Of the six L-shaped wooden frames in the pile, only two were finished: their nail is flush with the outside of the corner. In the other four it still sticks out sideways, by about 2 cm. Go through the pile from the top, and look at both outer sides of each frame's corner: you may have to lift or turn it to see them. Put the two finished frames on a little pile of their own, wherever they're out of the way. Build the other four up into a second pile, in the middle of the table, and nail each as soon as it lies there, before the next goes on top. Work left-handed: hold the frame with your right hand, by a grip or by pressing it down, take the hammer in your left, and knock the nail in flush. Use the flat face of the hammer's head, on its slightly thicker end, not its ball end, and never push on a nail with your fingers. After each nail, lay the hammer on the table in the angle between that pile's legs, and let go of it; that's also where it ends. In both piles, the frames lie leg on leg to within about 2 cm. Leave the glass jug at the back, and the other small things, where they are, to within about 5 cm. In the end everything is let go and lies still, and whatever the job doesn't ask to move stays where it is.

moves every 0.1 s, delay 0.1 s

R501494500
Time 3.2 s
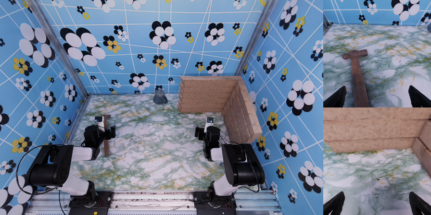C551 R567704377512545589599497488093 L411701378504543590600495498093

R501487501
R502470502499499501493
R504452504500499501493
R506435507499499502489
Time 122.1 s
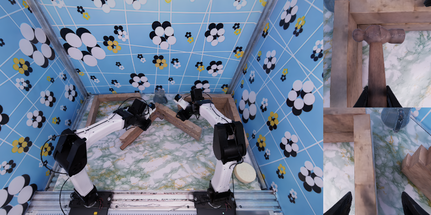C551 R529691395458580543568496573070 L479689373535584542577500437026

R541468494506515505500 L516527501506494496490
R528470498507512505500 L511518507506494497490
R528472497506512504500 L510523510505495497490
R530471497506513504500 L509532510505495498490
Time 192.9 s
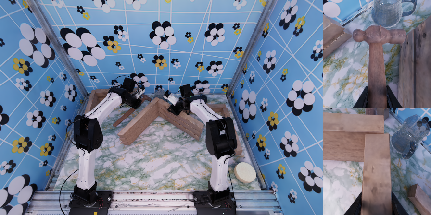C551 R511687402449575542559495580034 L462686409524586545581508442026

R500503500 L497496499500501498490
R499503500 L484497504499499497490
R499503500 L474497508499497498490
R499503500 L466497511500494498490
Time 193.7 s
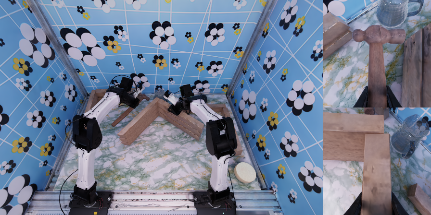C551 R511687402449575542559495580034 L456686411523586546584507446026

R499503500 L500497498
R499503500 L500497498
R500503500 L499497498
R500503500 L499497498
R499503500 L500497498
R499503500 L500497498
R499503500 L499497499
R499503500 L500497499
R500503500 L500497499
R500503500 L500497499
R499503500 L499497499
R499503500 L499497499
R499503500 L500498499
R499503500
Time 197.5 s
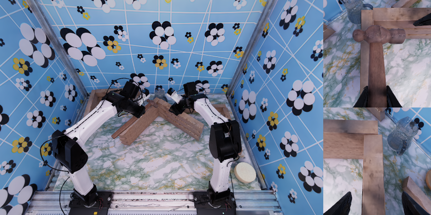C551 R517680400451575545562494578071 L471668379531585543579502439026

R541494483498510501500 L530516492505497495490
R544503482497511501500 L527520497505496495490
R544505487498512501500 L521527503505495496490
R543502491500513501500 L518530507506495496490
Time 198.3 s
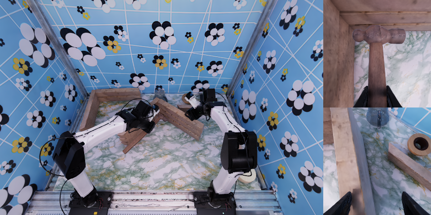C551 R541682392461576551577497564071 L484685368535584542578499437026

R544505493501514500500 L509542513505496498490
R537504495500512499500 L507537511503496499490
R538508495498512499500 L508539513503497499490
R539510495498512500500 L508542515504497499490
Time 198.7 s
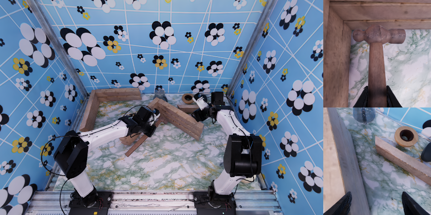C551 R552684390466575557583496555071 L484693368536582544578499438026

R545509495499514500500 L506551514503497499490
R535504496500511500500 L504544512502497500490
R534501498501511500500 L504540512502497500490
R535500499502511500500 L505535513504497499490
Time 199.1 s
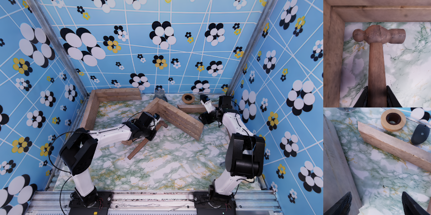C551 R564689388473577557589497545071 L485705368536582544578499438026

R543503497502513500500 L506537513504497499490
R535501497501511500500 L503534511503497500490
R534502498501511500500 L502530509502496501490
R536503500501512500500 L502524509502497500490
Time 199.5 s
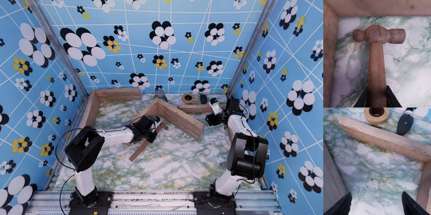C551 R575691387480577560593497536071 L486712369537581545578499438026

R543507498501514500500 L502523510503497500490
R536508498500511500500 L501522509502497500490
R535511499499511500500 L500521507501497501490
R537514499498511501500 L499518506500497502490
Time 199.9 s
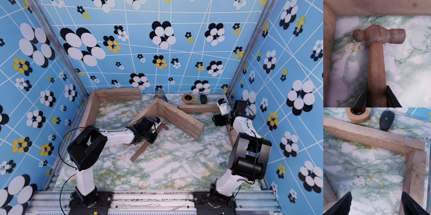C551 R586692386487576564597495525071 L486715370538580546578499438026

R542517499498513501500 L499516506501497501490
R537514499498512501500 L499516506501497502490
R531510501499510501500 L499516506501497502490
R526507502500509501500 L498514505500497502490
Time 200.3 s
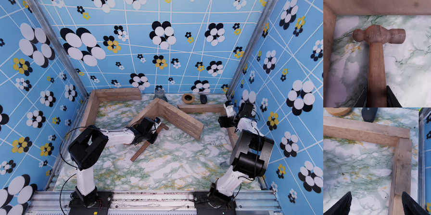C551 R597696385493577563599496515071 L486716371538580547579499438026

R526506502500509500500 L499508503
R525504502500508500500 L500503502
R522503503500507500500 L500502502
R519502503500506500500 L500502501
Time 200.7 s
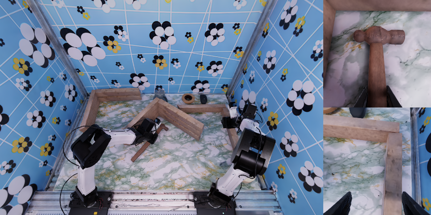C551 R602698384497578563599496509071 L486718371536580548580500440026

R517500504500506500500 L499502501
R517498505501505500500 L499503500
R518498505501505500500 L499502500
R519498506501506500500 L499502500
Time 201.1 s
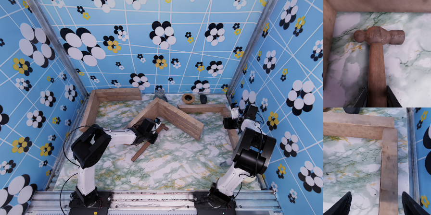C551 R605700384499578562600496507071 L486718372536580548580500440026

R517497506501505500500 L499503500
R513496506501504500500 L499503500
R511495506501503500500 L499503499
R510495506501503500500 L498502499
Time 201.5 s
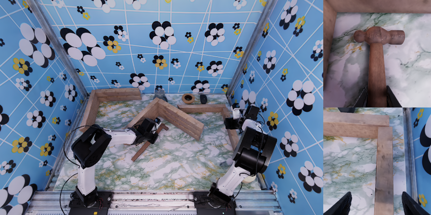C551 R607701384500578562600496505071 L487718372536580548580500440026

R510496505501503500500 L498502498
R508497503 L498502498
R504499501 L498502499
L498502499
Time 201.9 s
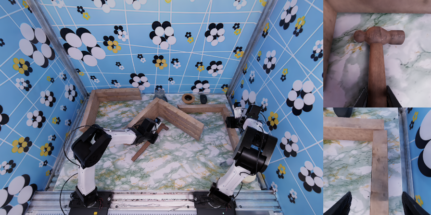C551 R609699385501578563600496502071 L487718372536580548580500440026

L498502498
L498502498
L498502498
L498502498
L499502498
L499502498
L498502498
L498502498
L498502498
L499502498
L499502499
L498502499
L498502499
L499502498
L499502498
L499502498
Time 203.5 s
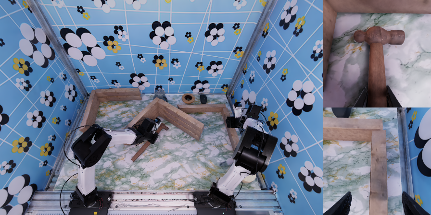C551 R610699385502578563600496502071 L487718372536580548580500440026

L499502499
L499502498
L499502499499500500525
L499502498499500500525
L499502499499500500521
L501498500
L502497501
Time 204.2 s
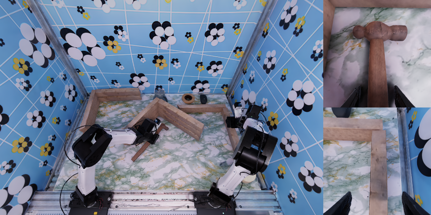C551 R610699385502578563600496502071 L486720371535581547580500440050

L502497501
L502497500
R501508507 L501491499
R502515513501499500500 L500486498
R503524522501498499500 L497474492501501499500
R504526528502498499500 L494461486
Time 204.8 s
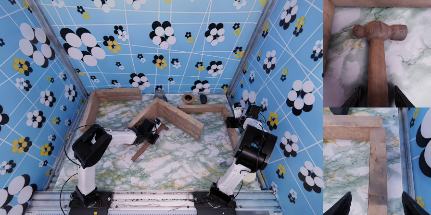C551 R610703386501579561600497502071 L486719371534582547580500440050

R503520531503498498490 L492452478501503499500
R502513529504498498490 L490454471500505500500
R502507524505499498494 L489467469498505502500
R502505520505500498495 L487477463496507503507
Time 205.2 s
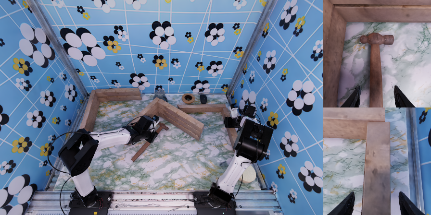C551 R611712393499580560600498504062 L484705367537579549579500439050

R501505517504501498495 L486481460495508504507
R500505516503501498500 L487482460495508504500
R500502513503500498500 L491485470497507503500
R500499510503500499500 L492488474497506502500
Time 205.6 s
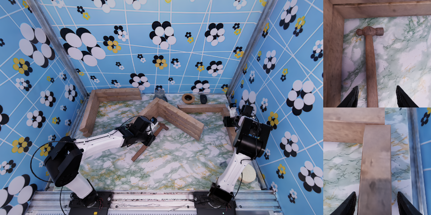C551 R611715397500579561600497504058 L481697358538581545576500435056

R500496507503500499500 L491493475497505503500
R500496506503500499500 L491492475497505502500
R500497506503500499500 L493490478498505501500
R500497505 L494492481498505501500
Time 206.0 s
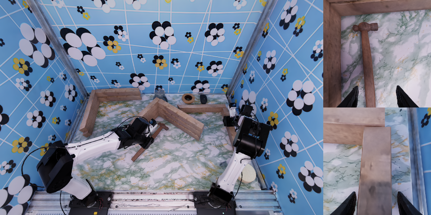C551 R611716398500579561600497504058 L480694352538582542573500432056

R499498504 L495494484498504501500
R499499503 L495496485498504501500
L495495485499504501500
L495494485499504501500
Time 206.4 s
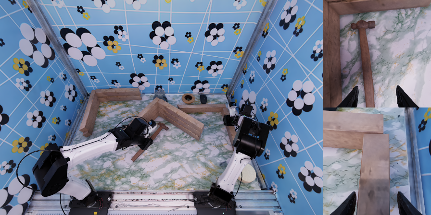C551 R612715399501577563600496504058 L479692350539583540572500430056

R499502499 L496494485499504501500
R499502498 L496496488499503501500
R499502498 L497498491
R499502498 L497498493
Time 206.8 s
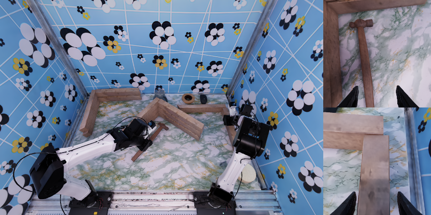C551 R612714399501577564600495504058 L478691347539583539571501429056

R499502498 L498497493
R499502498 L498497494
R499502498 L499497494
R499502498 L499498495
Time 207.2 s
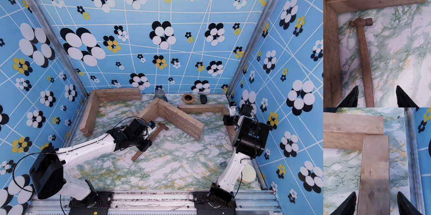C551 R612714399501577564600495504058 L478691347539584539570501429056

R499502498 L499500496
R499502498 L499501497
R499502498 L499501499
R499502499 L500500500
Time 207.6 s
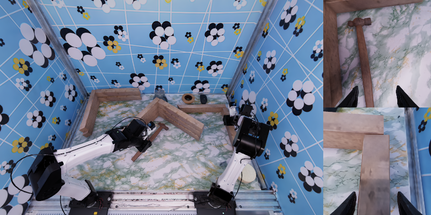C551 R611715399501577563600496504058 L478691346539584538569500428056

hold
hold
hold
R500500500500500500460
R500500500500500500460
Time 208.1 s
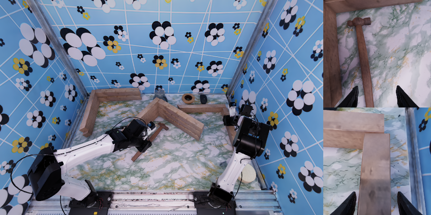C551 R611715399501577563600496504048 L478691346539584538569500428056

R500500500500500500461
R501500500500501500465
R501500500500501500465
R501500500500501500465
